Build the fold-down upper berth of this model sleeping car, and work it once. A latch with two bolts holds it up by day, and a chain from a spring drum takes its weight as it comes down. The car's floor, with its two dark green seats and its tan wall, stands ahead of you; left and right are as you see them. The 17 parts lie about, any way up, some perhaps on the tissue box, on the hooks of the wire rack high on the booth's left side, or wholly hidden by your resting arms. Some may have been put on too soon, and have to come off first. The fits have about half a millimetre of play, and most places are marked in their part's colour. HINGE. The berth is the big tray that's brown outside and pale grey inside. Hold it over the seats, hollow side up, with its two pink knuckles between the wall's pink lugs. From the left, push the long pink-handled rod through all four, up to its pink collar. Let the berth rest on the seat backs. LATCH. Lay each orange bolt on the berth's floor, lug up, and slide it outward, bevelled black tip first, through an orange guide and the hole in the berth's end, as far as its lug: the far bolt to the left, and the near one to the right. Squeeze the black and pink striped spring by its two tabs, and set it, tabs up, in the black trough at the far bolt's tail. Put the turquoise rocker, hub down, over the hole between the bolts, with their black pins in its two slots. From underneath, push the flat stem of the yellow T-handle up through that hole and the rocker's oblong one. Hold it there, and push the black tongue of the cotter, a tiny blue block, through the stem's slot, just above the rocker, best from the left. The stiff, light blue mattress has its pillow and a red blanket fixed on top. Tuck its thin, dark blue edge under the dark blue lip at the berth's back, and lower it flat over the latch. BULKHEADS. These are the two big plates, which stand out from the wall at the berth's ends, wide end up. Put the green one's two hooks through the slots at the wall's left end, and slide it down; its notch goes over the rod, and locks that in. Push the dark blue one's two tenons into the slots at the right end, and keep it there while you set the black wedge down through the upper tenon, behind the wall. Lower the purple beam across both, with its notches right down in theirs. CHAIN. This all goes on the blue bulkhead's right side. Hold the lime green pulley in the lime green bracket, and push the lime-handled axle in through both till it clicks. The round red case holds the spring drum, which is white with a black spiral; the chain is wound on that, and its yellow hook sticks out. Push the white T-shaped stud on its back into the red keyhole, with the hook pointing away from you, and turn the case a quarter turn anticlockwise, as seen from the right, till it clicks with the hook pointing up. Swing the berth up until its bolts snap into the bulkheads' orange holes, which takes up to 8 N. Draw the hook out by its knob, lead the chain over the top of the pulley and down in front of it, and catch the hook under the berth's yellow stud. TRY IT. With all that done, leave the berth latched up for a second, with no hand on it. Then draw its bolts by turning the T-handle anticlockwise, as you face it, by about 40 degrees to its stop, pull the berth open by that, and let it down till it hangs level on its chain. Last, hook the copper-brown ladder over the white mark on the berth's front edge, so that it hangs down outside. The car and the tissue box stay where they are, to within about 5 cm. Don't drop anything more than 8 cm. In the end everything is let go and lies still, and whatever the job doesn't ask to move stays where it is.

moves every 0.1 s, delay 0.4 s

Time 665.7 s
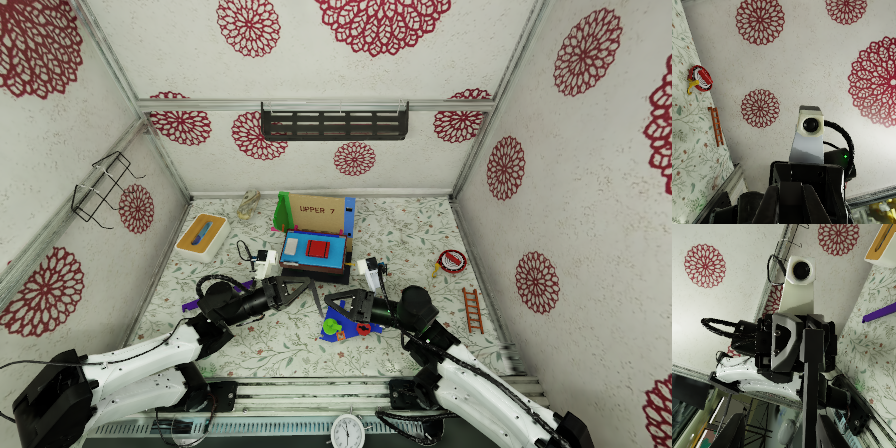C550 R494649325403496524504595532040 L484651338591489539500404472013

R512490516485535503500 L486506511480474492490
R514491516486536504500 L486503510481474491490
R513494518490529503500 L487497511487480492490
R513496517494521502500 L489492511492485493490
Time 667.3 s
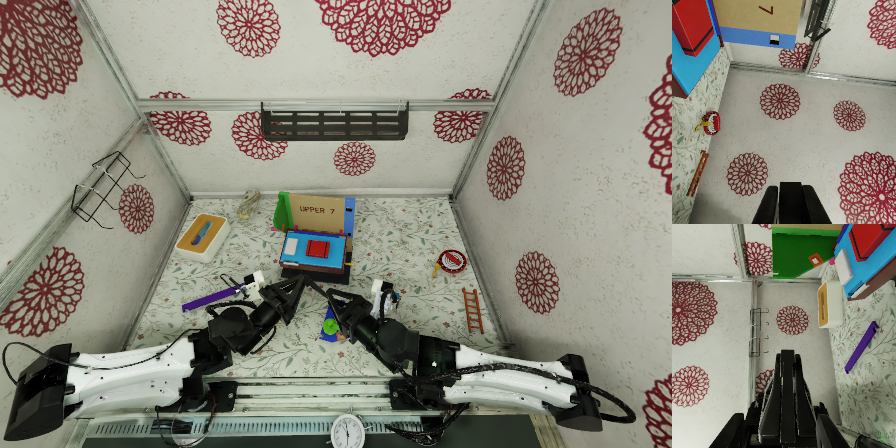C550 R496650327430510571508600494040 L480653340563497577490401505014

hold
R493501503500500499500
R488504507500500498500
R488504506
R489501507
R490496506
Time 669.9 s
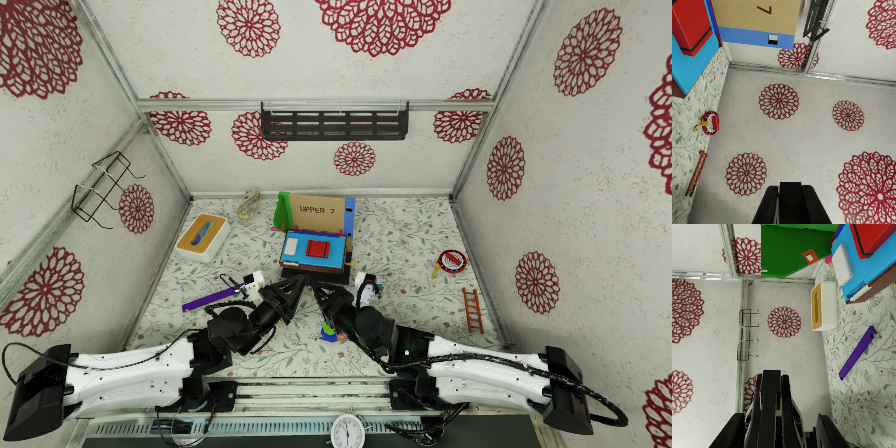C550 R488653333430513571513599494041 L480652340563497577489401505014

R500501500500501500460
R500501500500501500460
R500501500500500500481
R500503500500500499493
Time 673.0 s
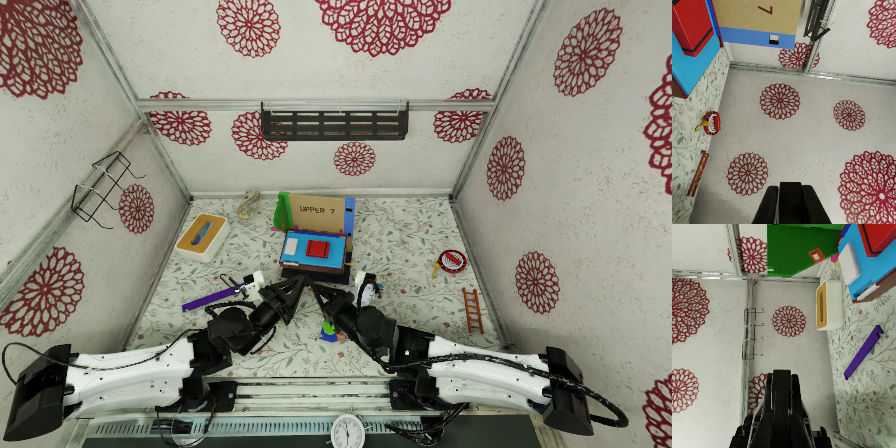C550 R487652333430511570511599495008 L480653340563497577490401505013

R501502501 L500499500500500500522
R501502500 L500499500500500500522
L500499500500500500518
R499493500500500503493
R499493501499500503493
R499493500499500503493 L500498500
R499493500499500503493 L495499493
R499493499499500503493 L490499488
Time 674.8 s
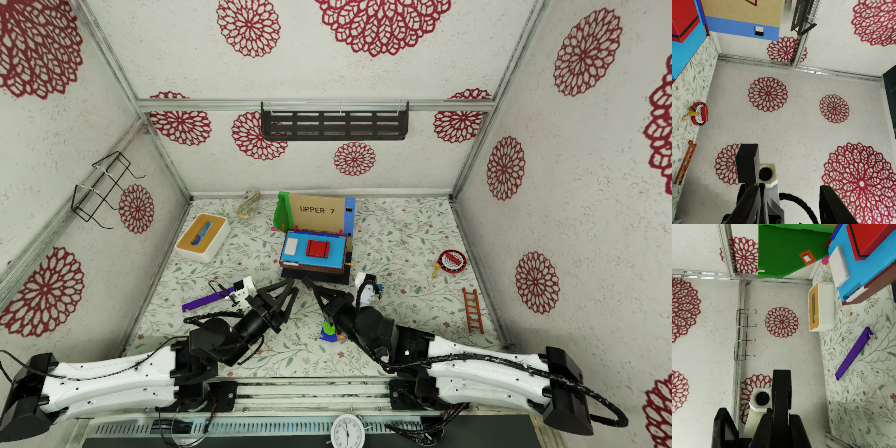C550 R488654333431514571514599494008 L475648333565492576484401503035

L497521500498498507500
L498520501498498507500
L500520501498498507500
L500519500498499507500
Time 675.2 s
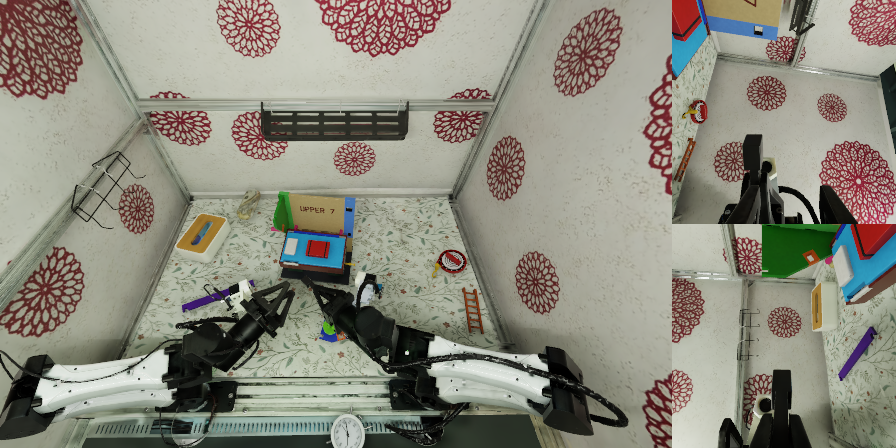C550 R488653333430513571513599495008 L473647331565491576483402503035

L500518500498499506500
L500516501498499506500
L500511501499499504500
L500505501
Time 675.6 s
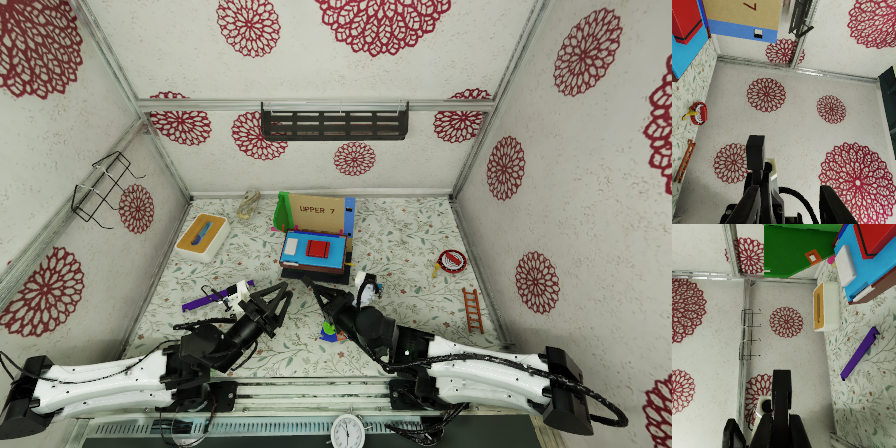C550 R488653333430512571512599495008 L473648331564492576483401503035

L500502500
hold
hold
hold
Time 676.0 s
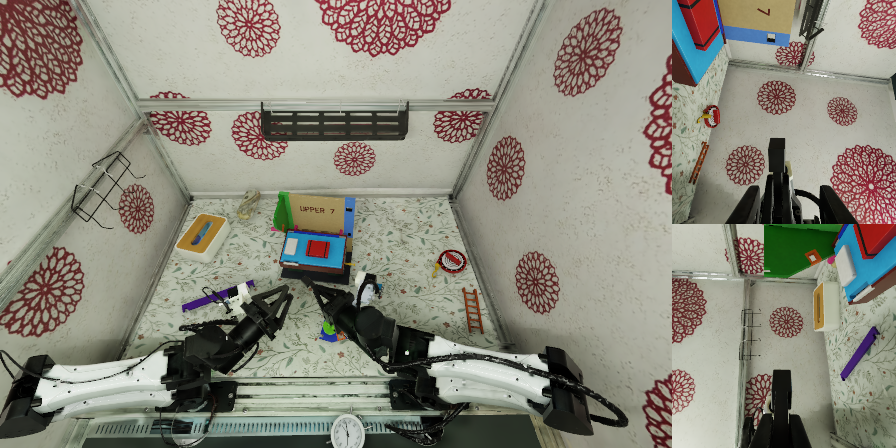C550 R488653333430512571512599495008 L472652331563496577488401505035

R496503501505500494493 L494500505496504505514
R492505504510500487493 L489502511492507511514
R488506506514501482493 L485502515488510515507
R487504507517501479493 L487499511487514516500
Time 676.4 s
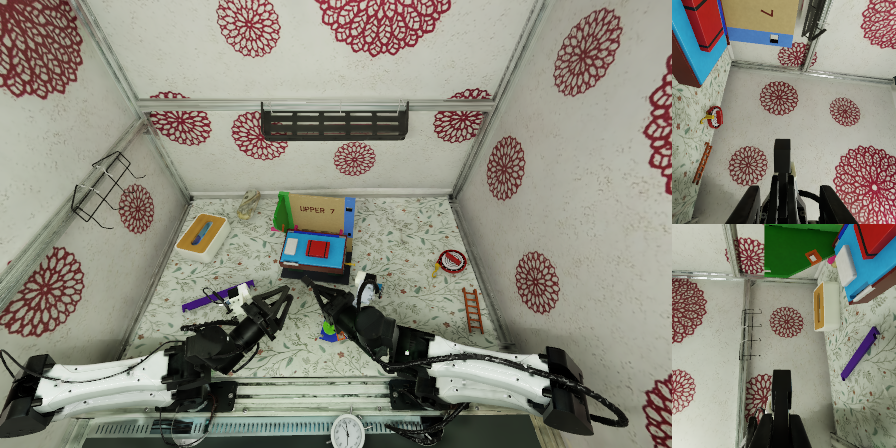C550 R488653333430512571512599495008 L472652331563497577489401505035

R487500507519501479493 L491507506484517519500
R488498507520500479493 L492516503483520521500
R489494507521500480493 L492516502482521522500
R488495507521501480493 L492513501483521521500
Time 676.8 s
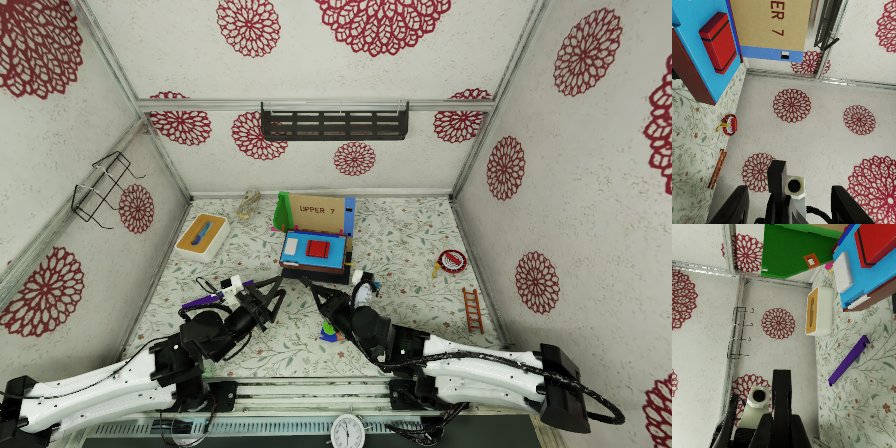C550 R486655335432515572523597502008 L467652337563507577498401511048

R487497507521501479493 L493510499484522520500
R487497507521501479493 L491508499485522519500
R487497508521501479493 L489506499485521518500
R487496508521501480493 L487504500486520517500
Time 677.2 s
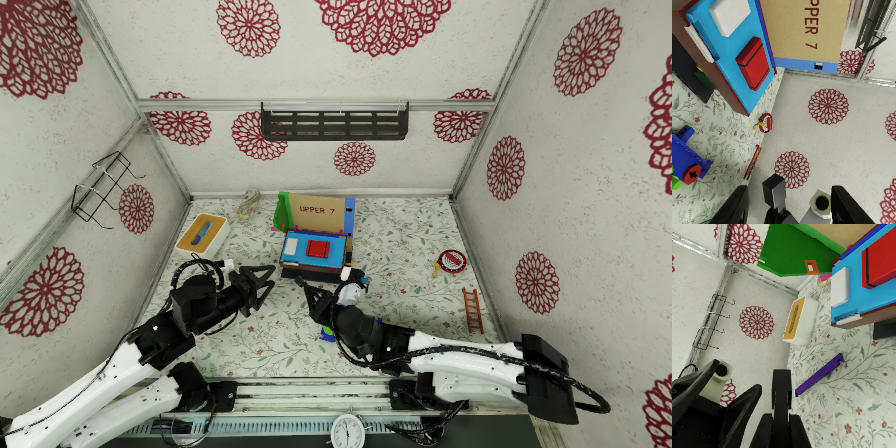C550 R482658337435518574544588518008 L461654344565532569518405527048

R487496508521501480493 L486503500486519517500
R487496507521501479493 L484504501486518517500
R487496507521501479493 L482502501486518517500
R486496507521501479493 L481503502486517517500
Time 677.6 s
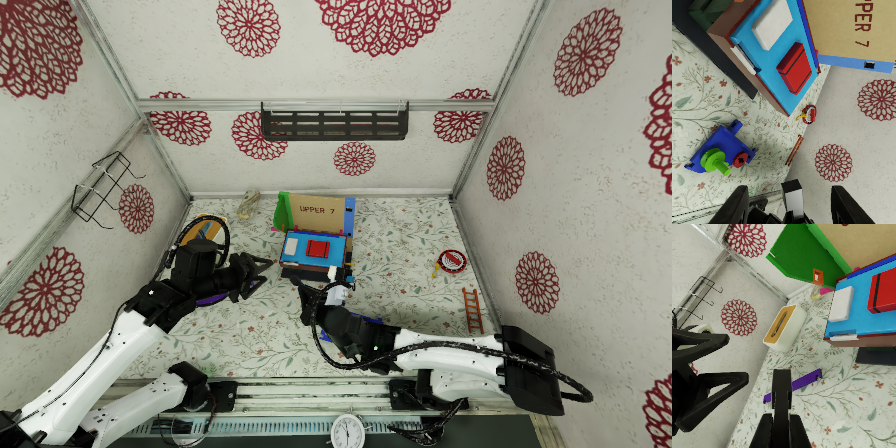C550 R478661338438518577562572533008 L456657349564557551541418539048

R486497507521501479493 L486503496490513512500
R486497507520501479493 L491501490494509507500
R486497507520501480493 L494499487497506503500
R487497507520501480493 L496495493499503500500
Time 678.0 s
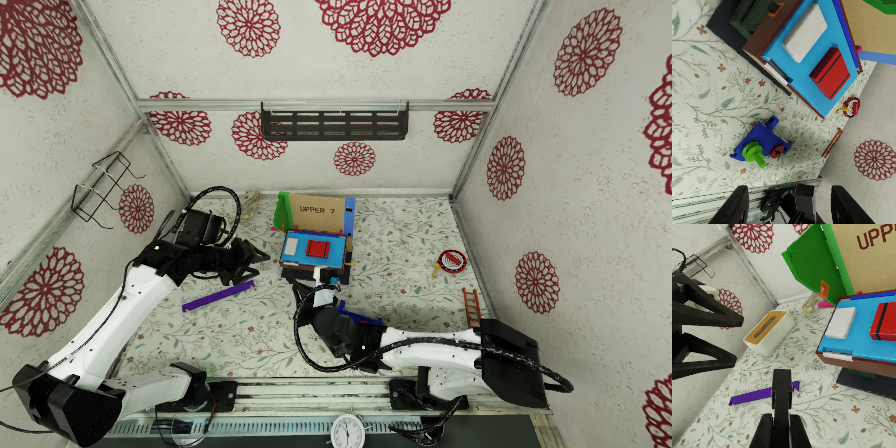C550 R474662341442516580575549545008 L451659354558575533561434544048

R486498507520501479493 L498493497
R486498506520501479493 L498492499
R485497506520501479493 L499492500
R486497506520501479493 L500494500
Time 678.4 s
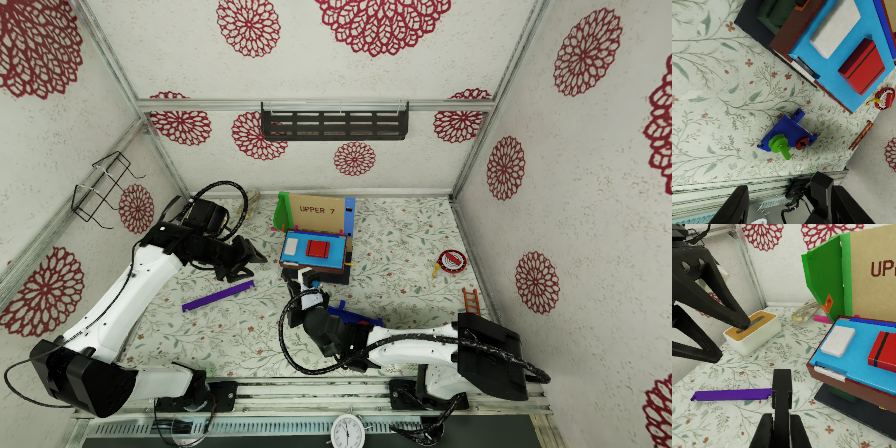C550 R470664343445514582582523552008 L449661353553582522570443543048

R486498507520500479493 L501496500
R486498507520500480493 L501499499
R490497505515501486493
R490496505514501487493
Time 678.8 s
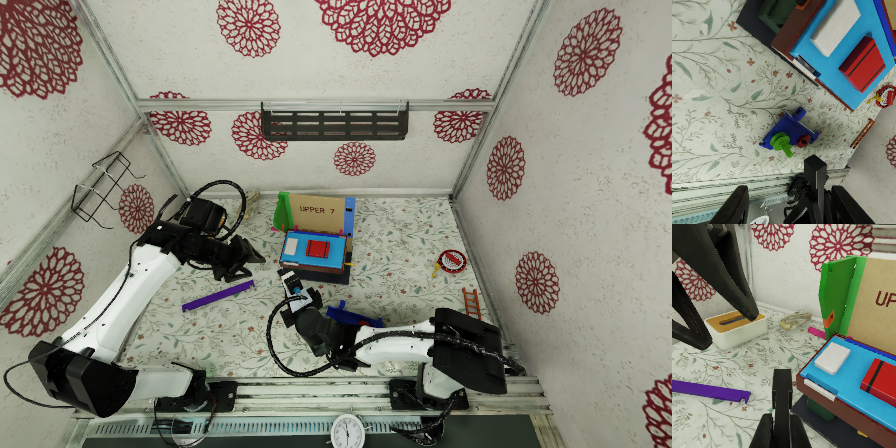C550 R467666345447511584584495553008 L448660353554582522570443542048

R491495505513501488493
R490497505513501488493
R490500505512501488493
R490501505512501487493
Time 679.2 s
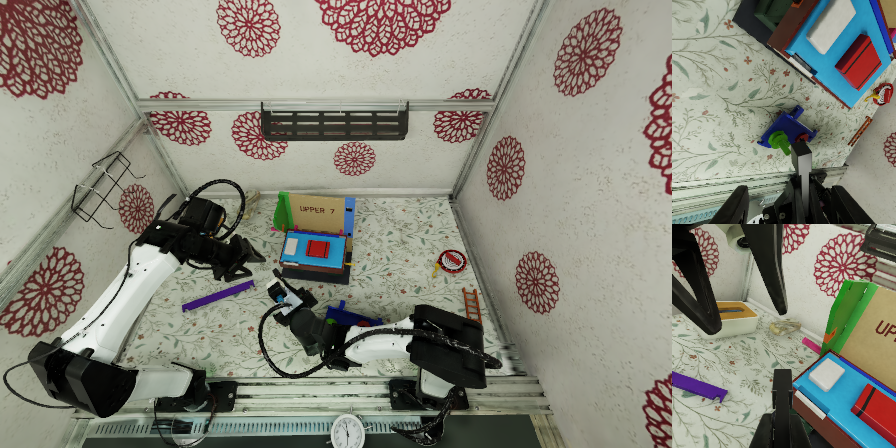C550 R463668346448507585580470552008 L449659353554581522570442542048

R490500505512501487493
R492498504510501491493
R495498503507501495493
R497498502504501498493
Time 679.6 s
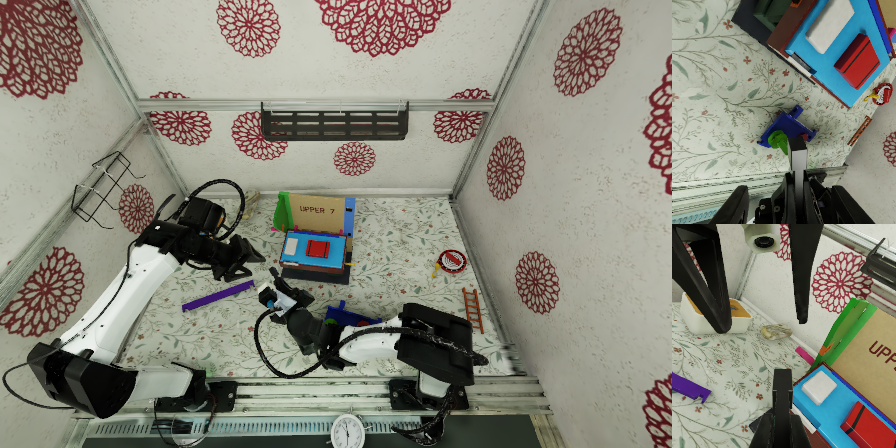C550 R461668347448504586575454548008 L449659352555581522570442542048

R498498502
R498499502
R497500502
R498501501
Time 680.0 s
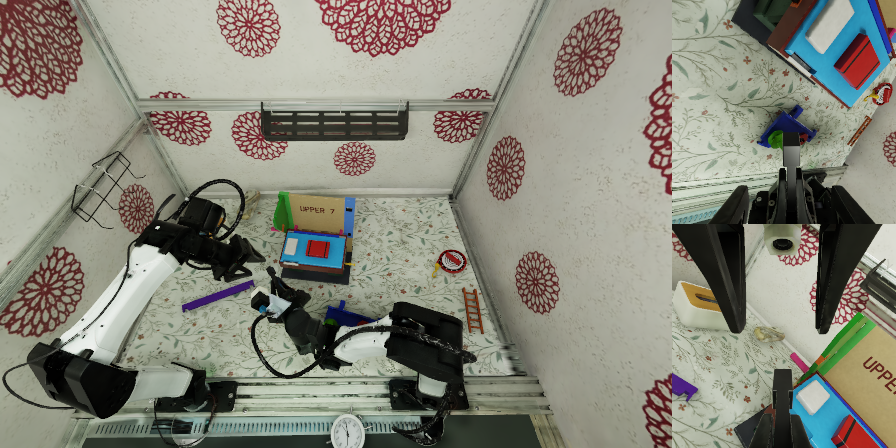C550 R459668348448502586570443543008 L449659352555581522570442542048

hold
hold
hold
hold
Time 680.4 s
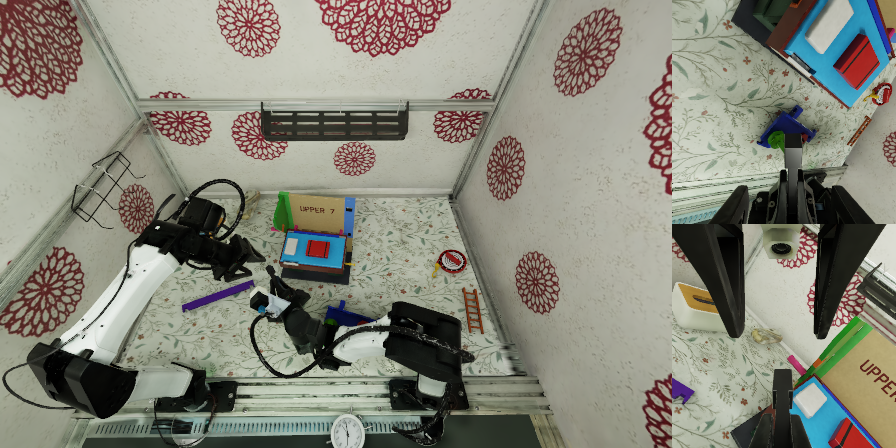C550 R459667348449501586570442542008 L449659353555581522570442542048

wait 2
L505506504
L509511507500501501500
L509511507
L510512508
L510514508
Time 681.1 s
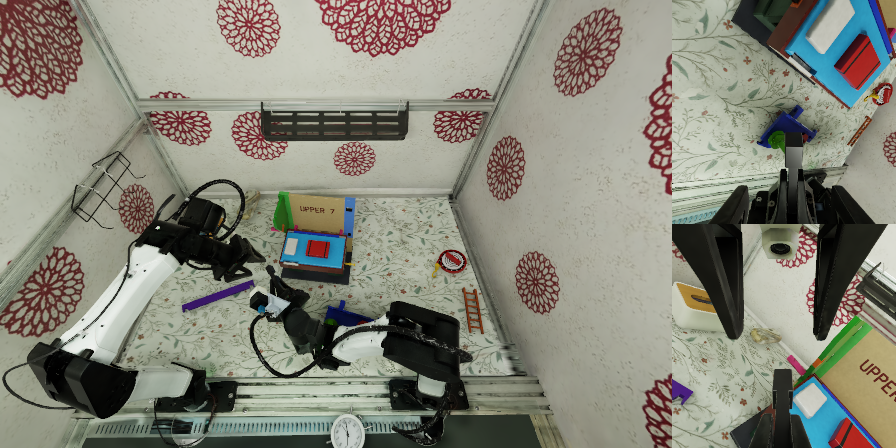C550 R459668348449500586570442542008 L449660353555581522570442542048

L509513507
L508513506
L508511506
L507511505
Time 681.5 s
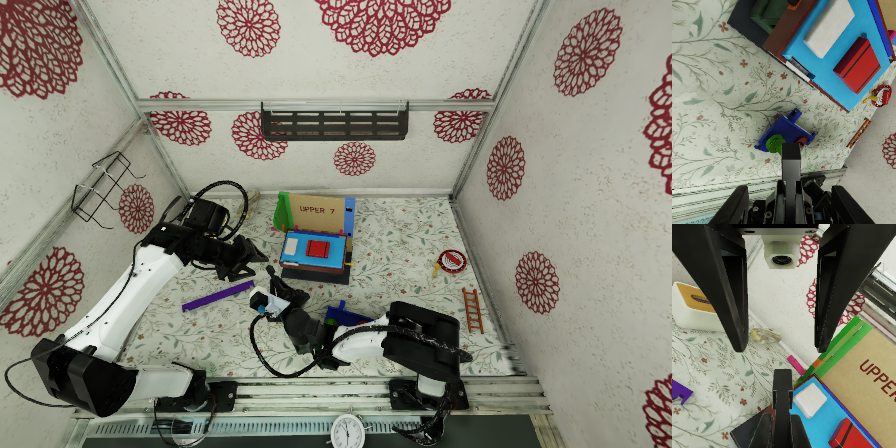C550 R459668348449500586570442542008 L450662354555580522569441542048

L507512505
L507512505
L507513505
L506510504
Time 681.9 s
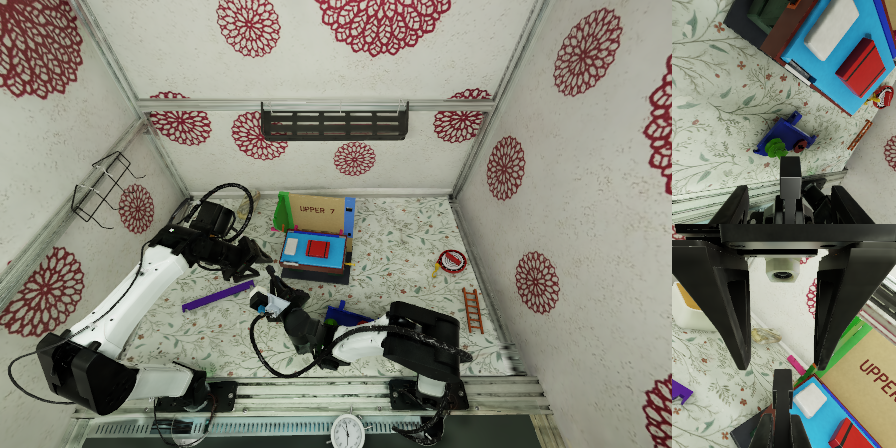C550 R459668348449500586570442542008 L452664355555580522569441541048

L504508503
L504506502
L503505502
L503505501
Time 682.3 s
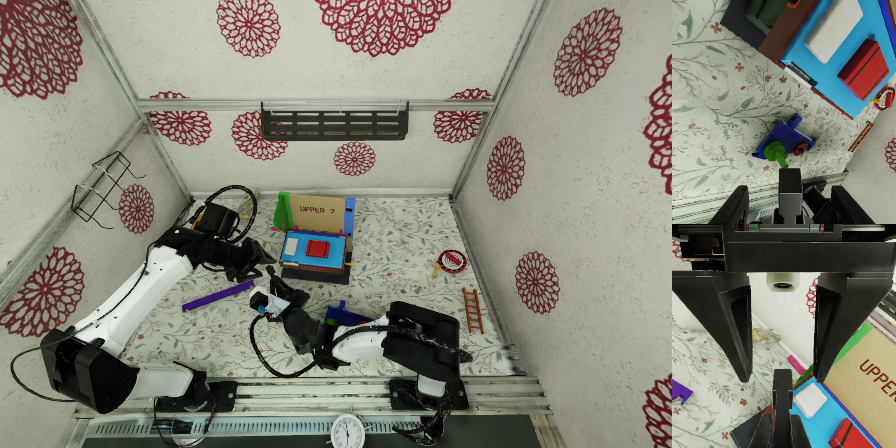C550 R459668348449500586570442542008 L453666356555580522569441542048

L503506501
L502505501
L501503501
hold
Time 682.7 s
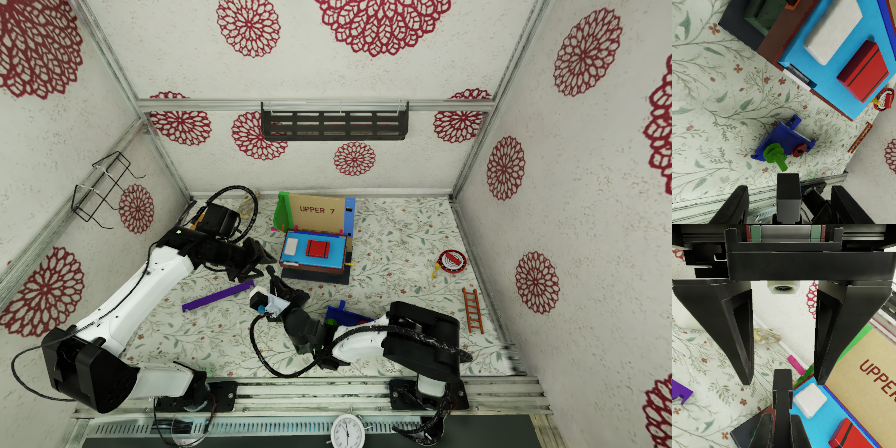C550 R459668348449500586570442542008 L454667356555580523569441541048

hold
hold
L500500500500500500460
L500500500500500500460
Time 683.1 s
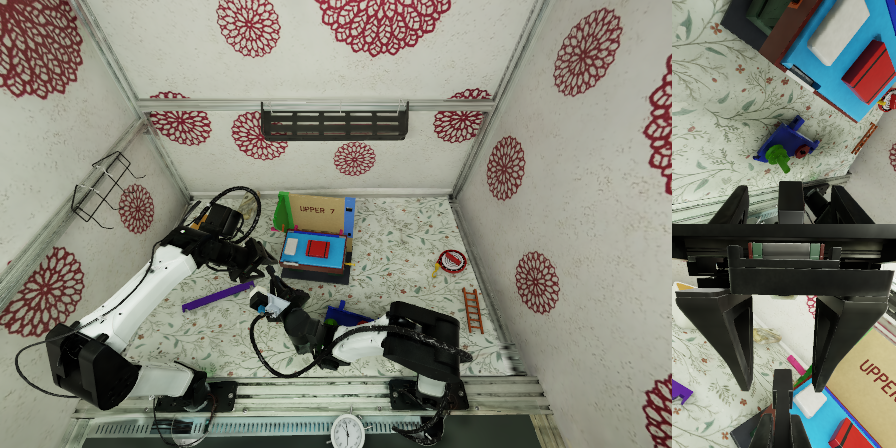C550 R459668348449500586570442542008 L454668356554581522570442542048

L500499500500500500472
L500499500500500500487
L500499500500500500488
L500499500500500500488
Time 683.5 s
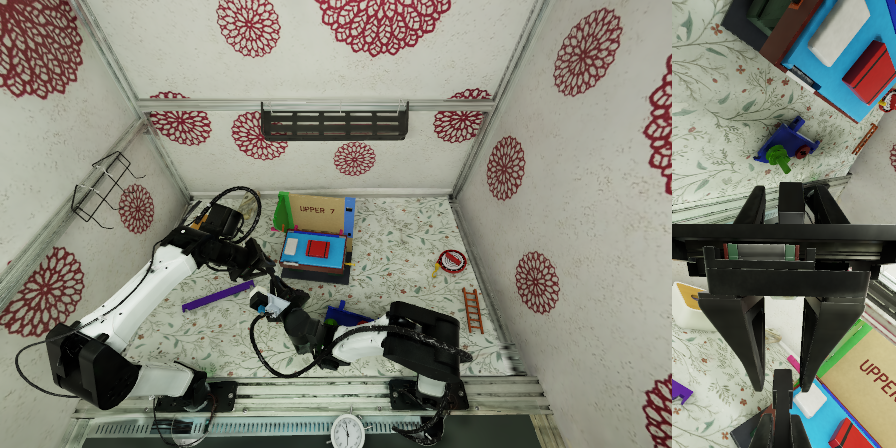C550 R459668348449500586570442542008 L454668357554581522570442542021

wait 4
R500500500500500500521
R500500500500500500521
R500500500500500500516
hold
hold
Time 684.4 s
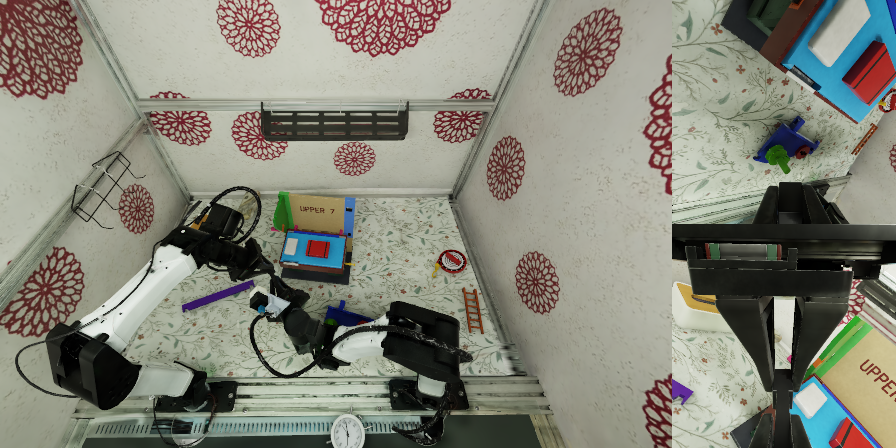C550 R459668348449500586570442542009 L454668357554581522570442542013

hold
R504500493
R508500486
R512500483
R511498486
R512492490
R512491492500502502500
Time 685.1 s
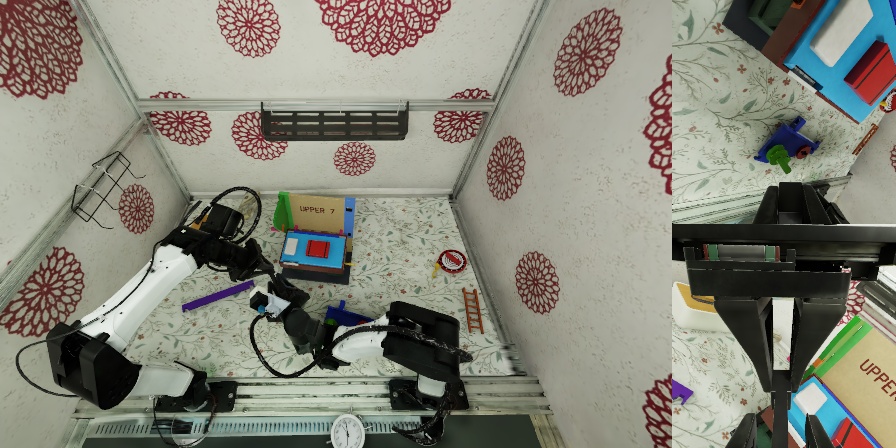C550 R459668348449501586570442542027 L454669356554582521570443542013

R512493490
R511493490
R511496491
R511498491
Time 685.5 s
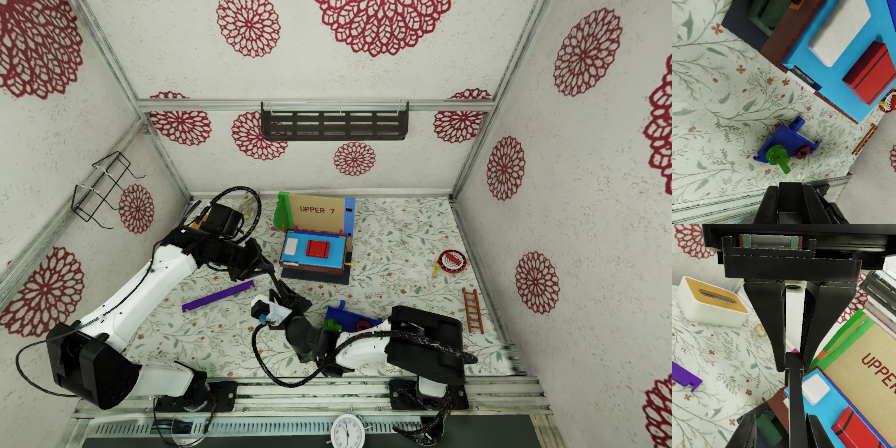C550 R460670344449502586569441542027 L454668357554582522570443542013

R511498492
R509498494
R508497497
R507497498
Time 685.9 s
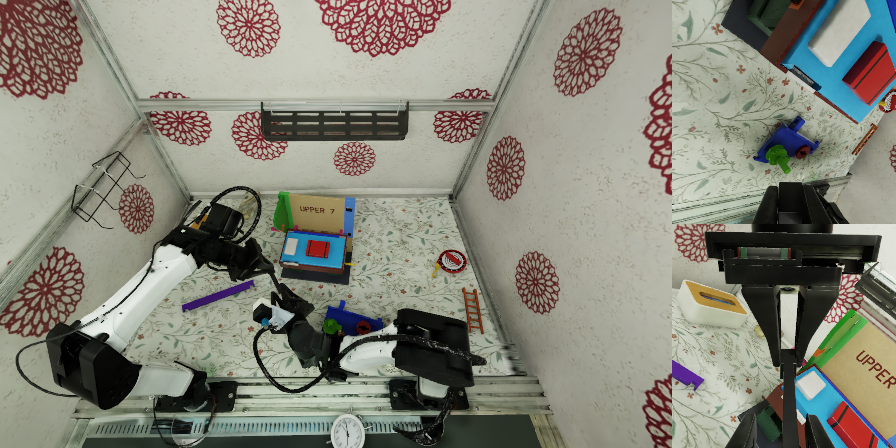C550 R462668341449501586570442542027 L454668357554582522570443542014

R506497498
R506497498
R506498498
R504498498
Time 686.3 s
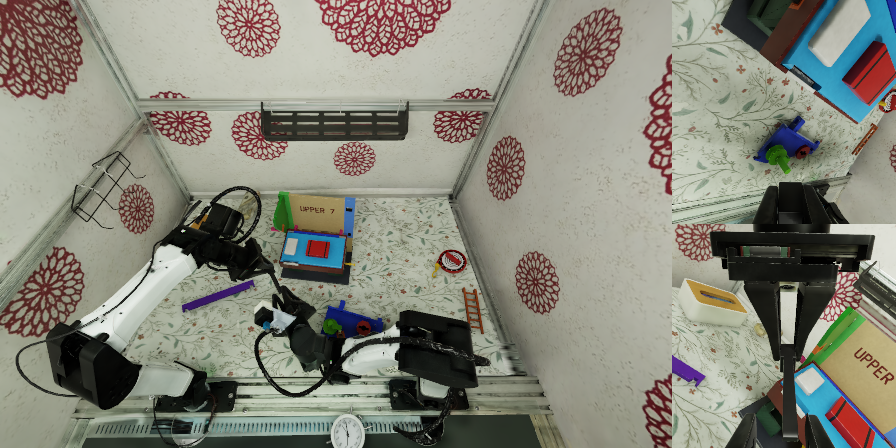C550 R463668339449501586570442542027 L454668357554582522570443542014

R502500499
hold
R501502500
hold
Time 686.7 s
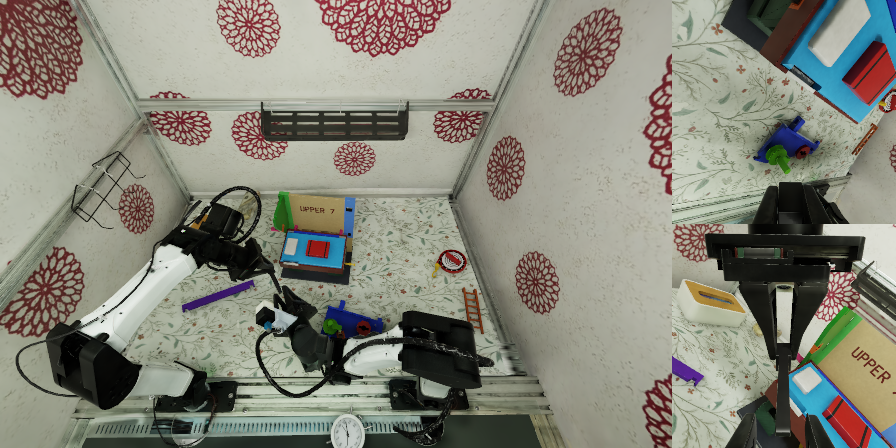C550 R464667339450501586571443541027 L454668357554582522570443542014

hold
hold
hold
R514503500496503502540
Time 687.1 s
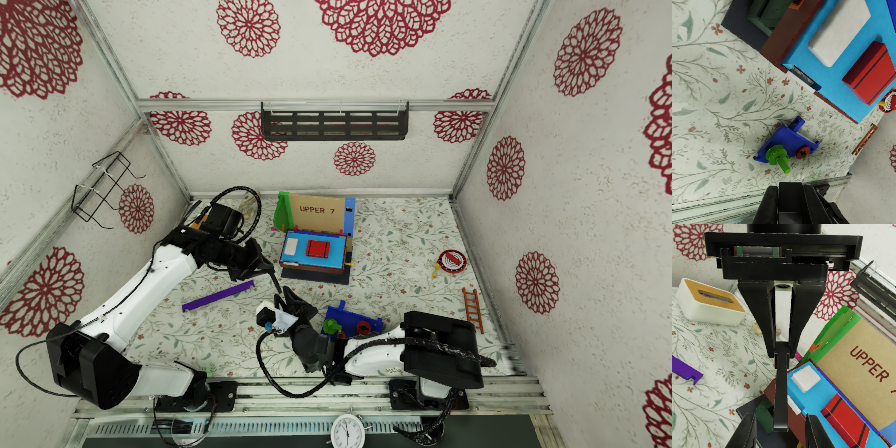C550 R464668339450501587570442541027 L454668357554582522570443542014

R529508499491506504540
R534510499489508504530
R537513499486510505510
R539519499484512504506
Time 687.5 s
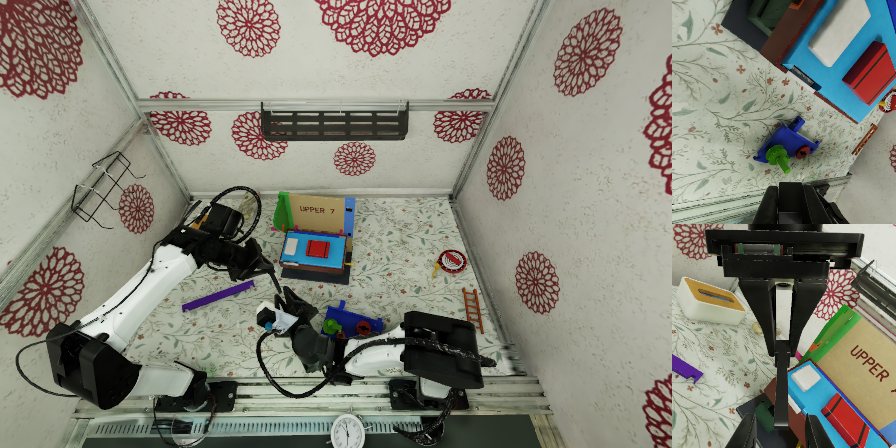C550 R465668339450501587570442541036 L454668357554582522570443542014

R534522499486511501500
R537525499484512500500
R540529498482513500500
R532525499486511499500
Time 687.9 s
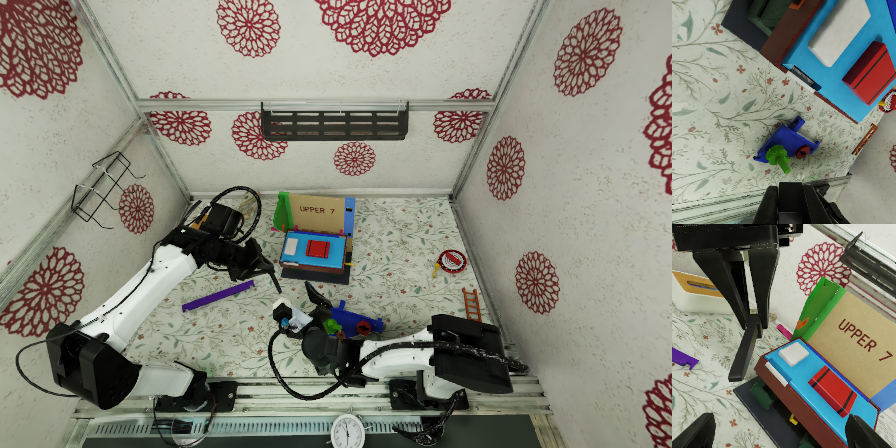C550 R475668338456507589577452542075 L454668357554582522570443542014

R533523498485512500500
R534524498483513501500
R537522497481515503500
R537520497480516505500
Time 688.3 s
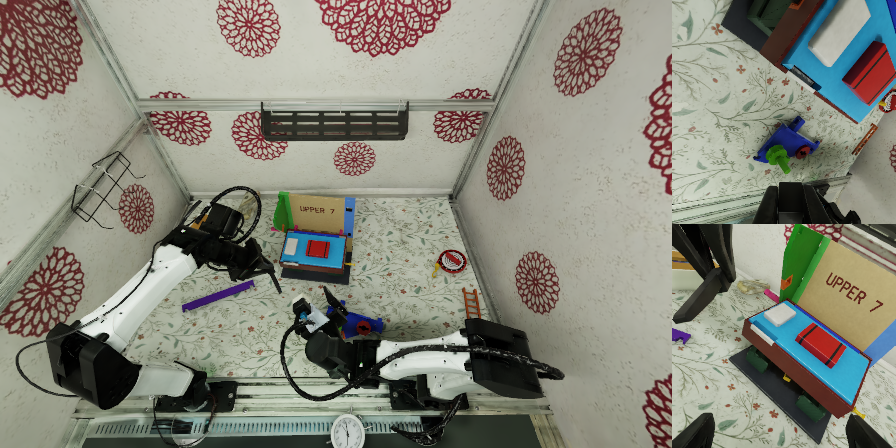C550 R486672337464520591583462541076 L454668357554582522570443542014

R536522496478517504500
R535525495477516504500
R536524496476517504500
R536524495476517504500
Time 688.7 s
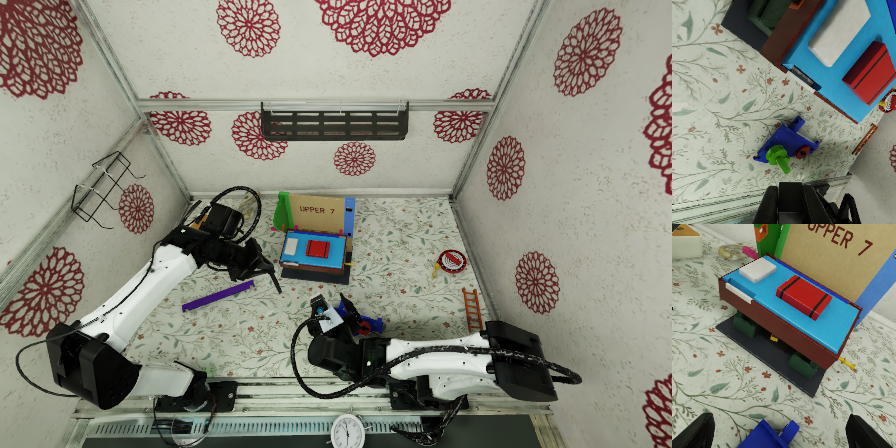C550 R496678336474533591589471536076 L454668357554582522570443542014

R533522494476516504500
R530522493477516504500
R527521492477516504500
R525521492476515504500
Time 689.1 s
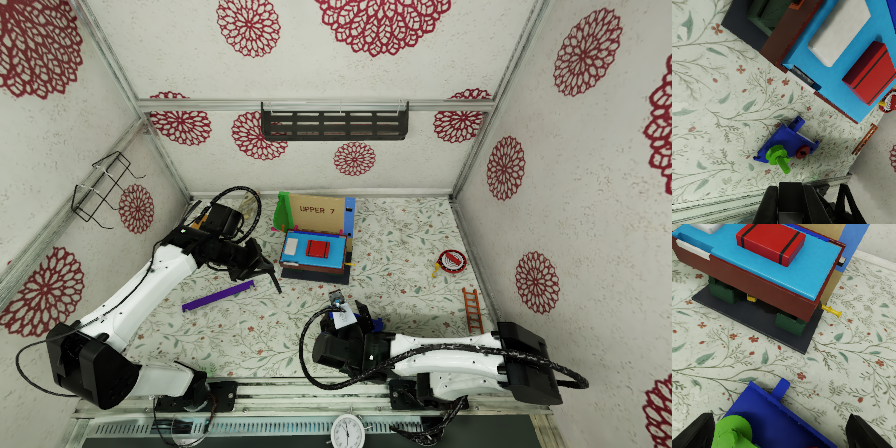C550 R505684335485550585595483526076 L454668357554582522570443542014

R521519491476515505500
R519519491476515505500
R514518490476514505500
R511518490477513505500
